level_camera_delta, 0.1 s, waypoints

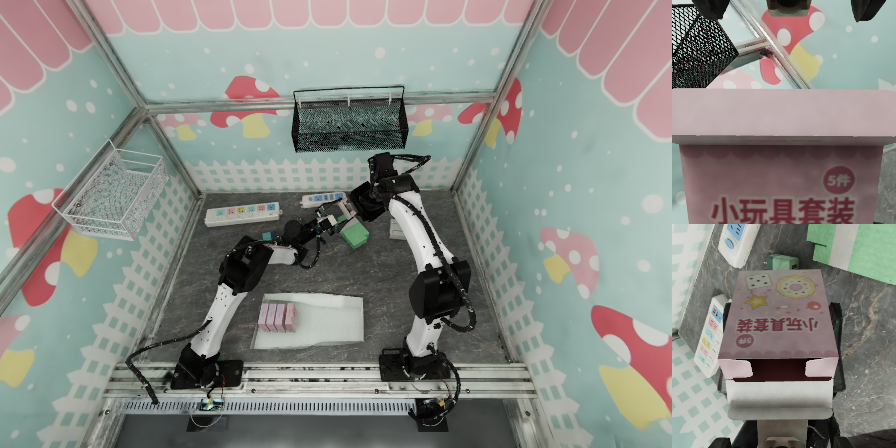R 41 663 562, -46 79 41, 51 61 -60, 44. L 10 741 619, 85 -36 38, 52 61 -59, 65. Camera 922, -2 80 60, 100 2 0

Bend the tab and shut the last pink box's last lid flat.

R480510490506507493492 L500500500501501500495
